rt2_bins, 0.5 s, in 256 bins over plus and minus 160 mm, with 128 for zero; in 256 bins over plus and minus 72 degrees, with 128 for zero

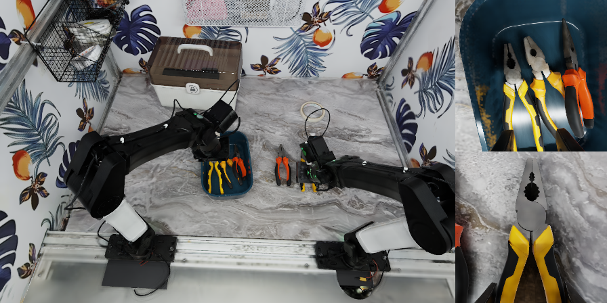R 264 -205 20, 47 1 -88, 1 -100 -1, 52. L 268 100 106, 29 -10 -95, 1 -99 11, 33. Camera -183 35 834, 54 3 -84, 4 -100 -1

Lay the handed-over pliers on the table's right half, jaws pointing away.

0 129 128 128 128 128 127 225 126 130 125 130 129 128 168
